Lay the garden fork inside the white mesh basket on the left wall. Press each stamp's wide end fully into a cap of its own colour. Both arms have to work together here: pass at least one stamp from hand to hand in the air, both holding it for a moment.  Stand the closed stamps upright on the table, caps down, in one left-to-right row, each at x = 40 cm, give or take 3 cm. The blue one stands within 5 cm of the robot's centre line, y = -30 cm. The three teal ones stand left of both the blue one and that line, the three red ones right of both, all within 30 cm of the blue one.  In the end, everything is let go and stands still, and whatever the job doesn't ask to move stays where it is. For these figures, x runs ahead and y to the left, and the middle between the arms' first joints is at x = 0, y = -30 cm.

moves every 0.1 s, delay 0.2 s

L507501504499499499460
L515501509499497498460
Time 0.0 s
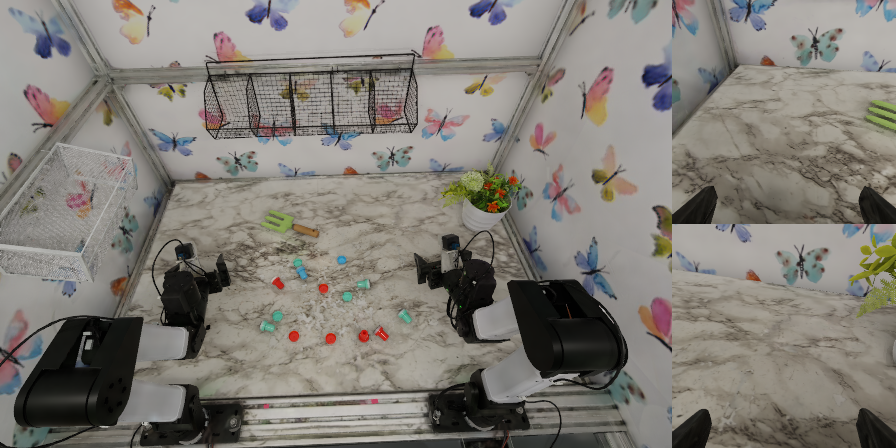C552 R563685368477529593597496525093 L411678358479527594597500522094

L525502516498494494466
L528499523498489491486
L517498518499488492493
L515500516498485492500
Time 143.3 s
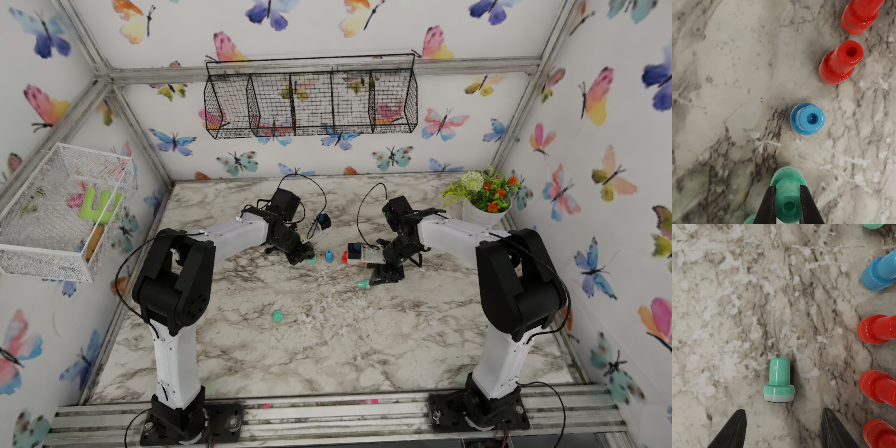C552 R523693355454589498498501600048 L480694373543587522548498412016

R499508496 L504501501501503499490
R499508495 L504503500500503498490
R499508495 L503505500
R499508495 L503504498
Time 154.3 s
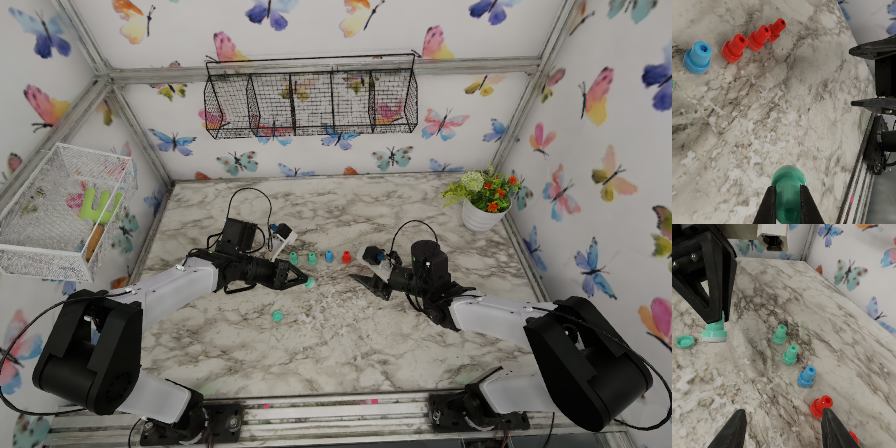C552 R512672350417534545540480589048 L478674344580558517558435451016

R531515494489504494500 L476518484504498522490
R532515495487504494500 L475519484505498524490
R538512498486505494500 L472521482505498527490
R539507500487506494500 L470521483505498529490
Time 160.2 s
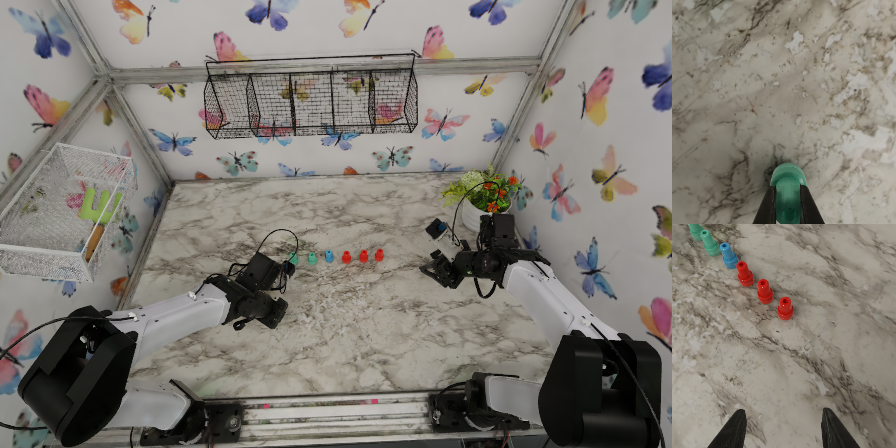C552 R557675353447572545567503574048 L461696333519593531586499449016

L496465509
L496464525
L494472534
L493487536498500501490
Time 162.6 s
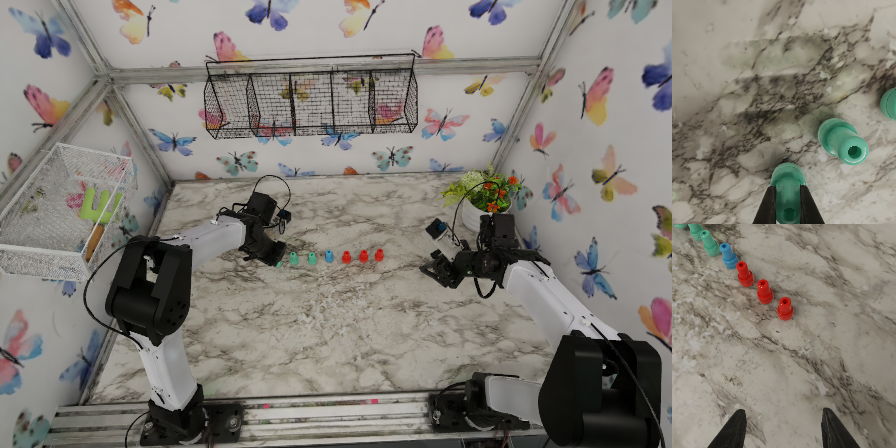C552 R557675353447572546567503574048 L455695371515595529590499456016

L500505504
L499504502
L499504501
L499503500
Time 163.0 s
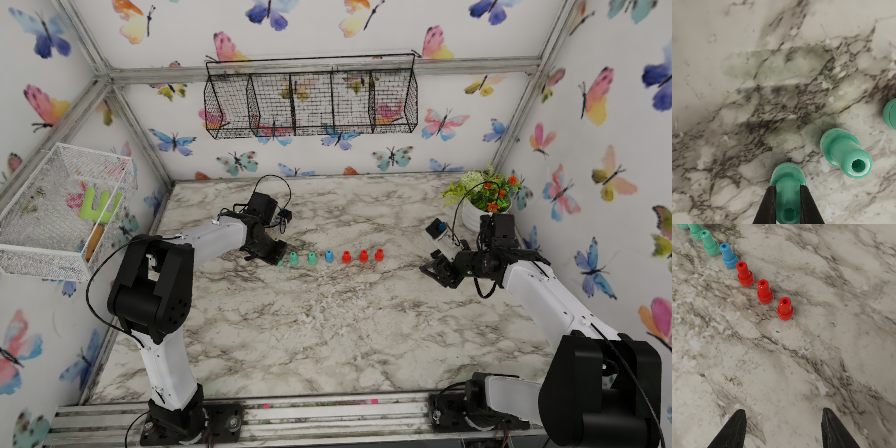C552 R557675353447572546567503574048 L455696373515594530590500456016

L499503500
L499503499
L499503499
L499502499
hold
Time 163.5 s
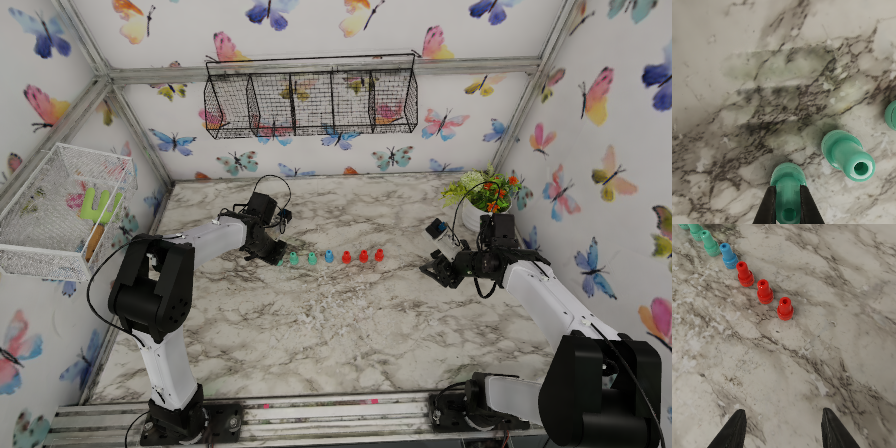C552 R557675353447572546567503574048 L455696373516594530590499456016

hold
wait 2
L500500500500499500526
L500500500500499500526
L500491500500499500521
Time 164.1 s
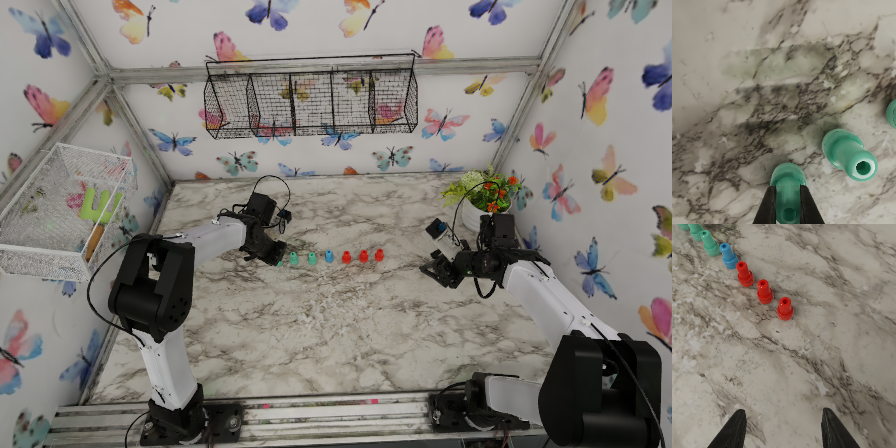C552 R557675353447572546567503574048 L455696373516594530589499455018

L500483500
L499472499
L497462499
L494456497
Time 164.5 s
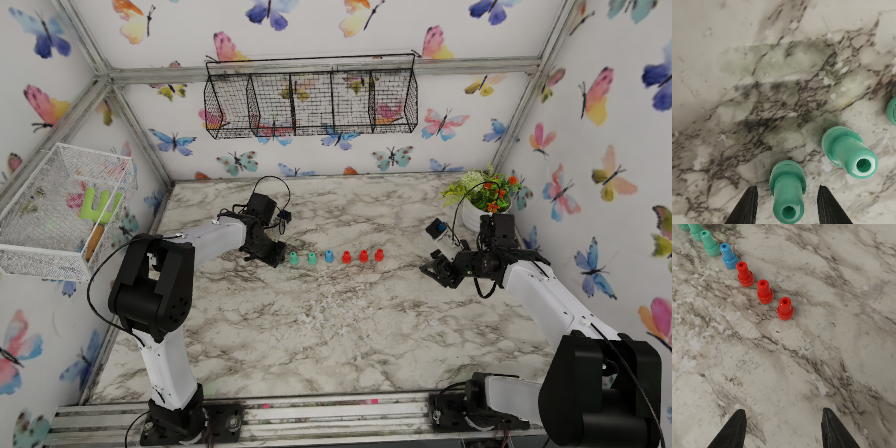C552 R557675353447572546567503574048 L455696372516595528589498455041

L490454493
L486457489
L485462488
L484469486
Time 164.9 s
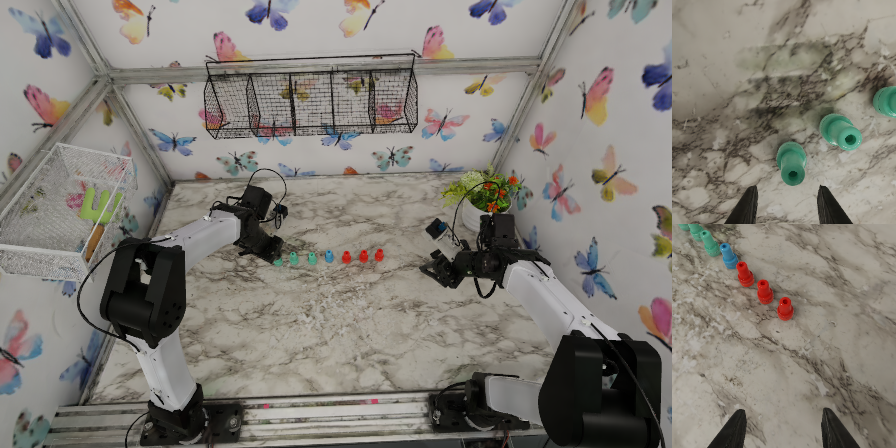C552 R557675353447572546567503574048 L453689371516595528590498456041

L485474484
L485480483
L487483483
L491486487
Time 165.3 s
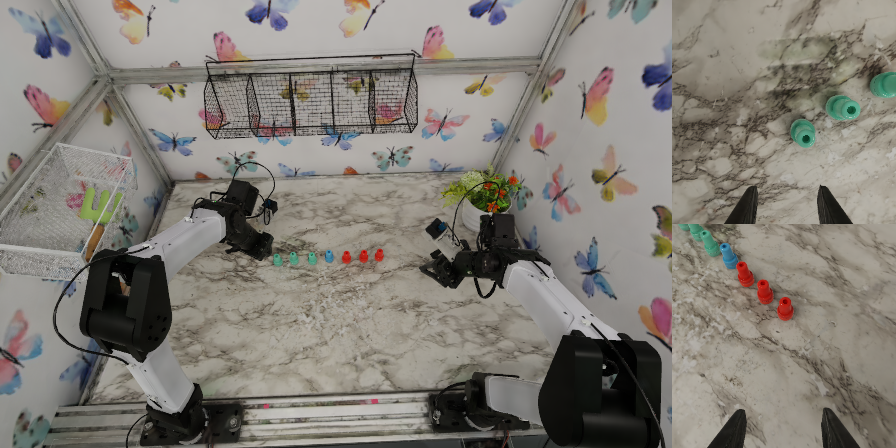C552 R557675353447572546567503574048 L448682369516594530590499457041

L493486488
L494486489
L493486489
L494486491
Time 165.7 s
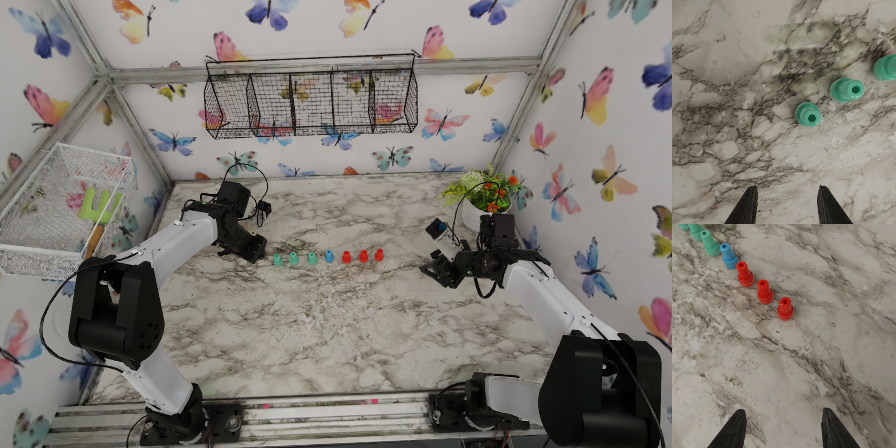C552 R557675353447572546567503574048 L445681366516594529590498457041

L495487491
L494487491
L494487490
L496487492
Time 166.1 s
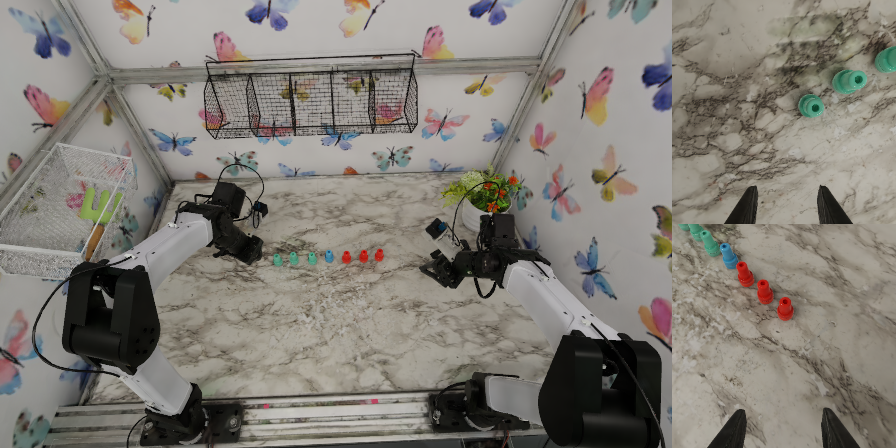C552 R557675353447572546567503574048 L443680364516594529590498457041

L498488494
L500489495
L500490495
L500490495
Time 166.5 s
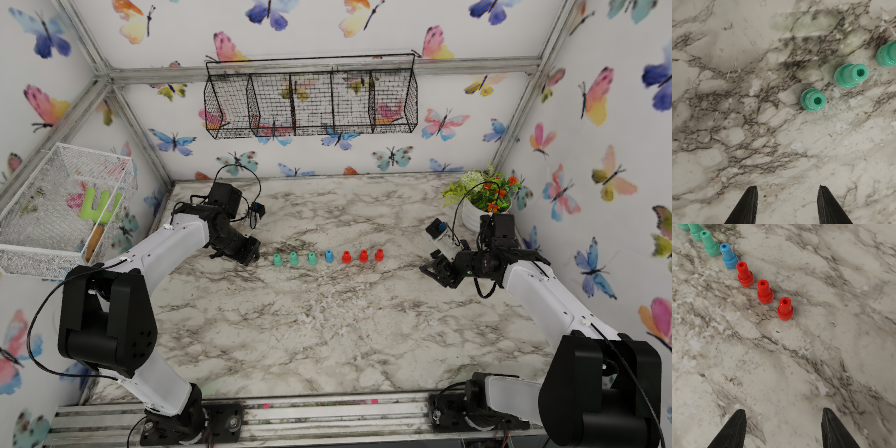C552 R557675353447572546567503574048 L442679363516594529590498456041

L500490495
L500491496
L500494497
L500498498
hold
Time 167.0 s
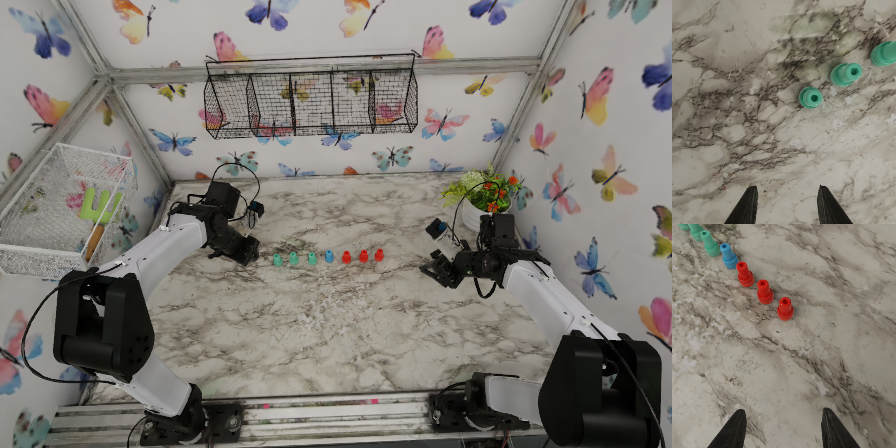C552 R557675353447572546567503574048 L442677362516594530590499456041

hold
hold
hold
hold
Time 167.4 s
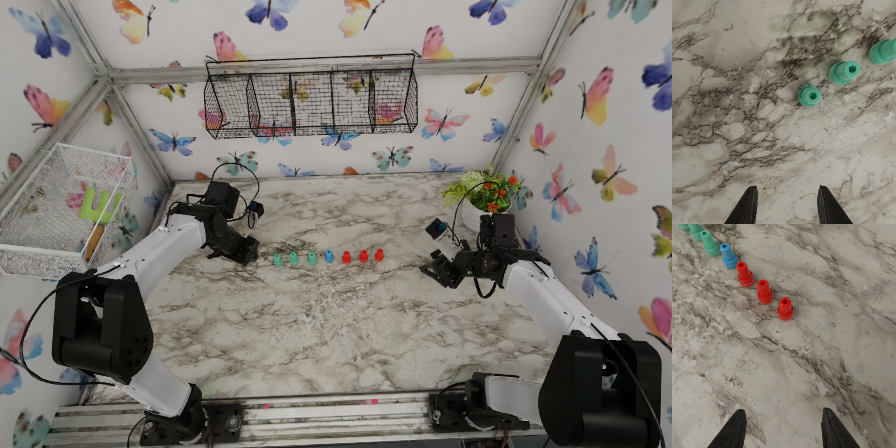C552 R557675353447572546567503574048 L442676362516594530590498456041

hold
hold
hold
hold
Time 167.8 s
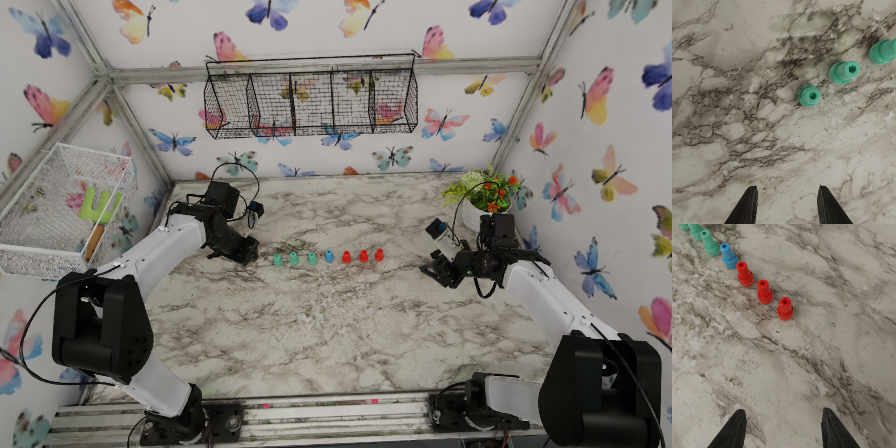C552 R557675353447572546567503574048 L442676362516594530590498456041

hold
hold
hold
hold
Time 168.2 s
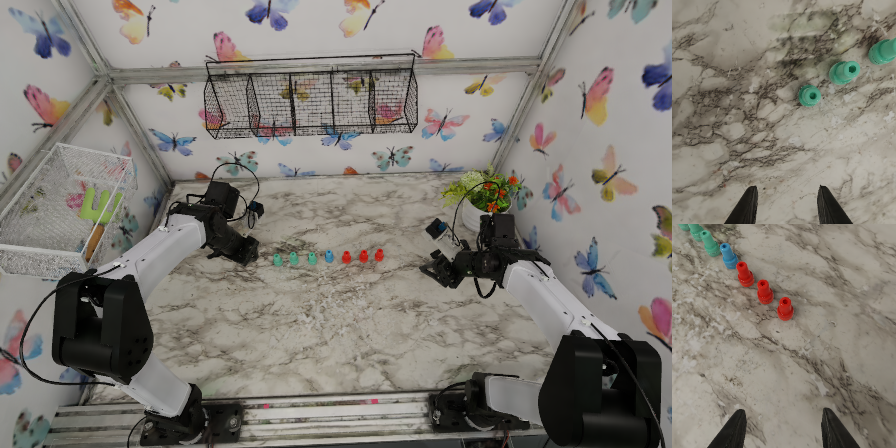C552 R557675353447572546567503574048 L442676362516594530590498456041

hold
hold
hold
hold
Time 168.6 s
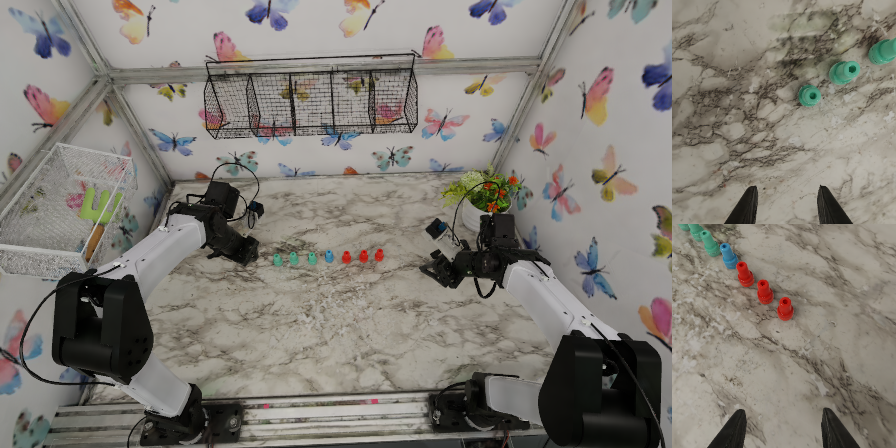C552 R557675353447572546567503574048 L442676362516594530590498456041

done
